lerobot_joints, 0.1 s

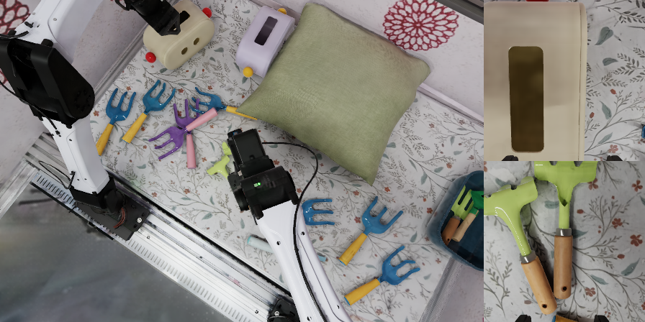R joints 52 108 89 -59 -1 -2, 244 17 126, 14 17 -98, 82 -58 2, 40. L joints 16 126 120 -69 10 29, 474 415 159, 31 -9 -95, -25 -97 1, 55. Camera 159 -10 756, 17 11 -98, 53 -85 0
{"right_j1.pos": 52.0, "right_j2.pos": 108.1, "right_j3.pos": 89.1, "right_j4.pos": -59.1, "right_j5.pos": -0.6, "right_j6.pos": -2.2, "right_grip.pos": 46, "left_j1.pos": 16.4, "left_j2.pos": 125.8, "left_j3.pos": 120.4, "left_j4.pos": -69.5, "left_j5.pos": 9.6, "left_j6.pos": 28.9, "left_grip.pos": 63}

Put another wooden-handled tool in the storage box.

{"right_j1.pos": 52.2, "right_j2.pos": 111.1, "right_j3.pos": 87.8, "right_j4.pos": -55.8, "right_j5.pos": -1.0, "right_j6.pos": -1.7, "right_grip.pos": 47, "left_j1.pos": 16.4, "left_j2.pos": 125.8, "left_j3.pos": 120.4, "left_j4.pos": -69.5, "left_j5.pos": 9.6, "left_j6.pos": 28.9, "left_grip.pos": 64}
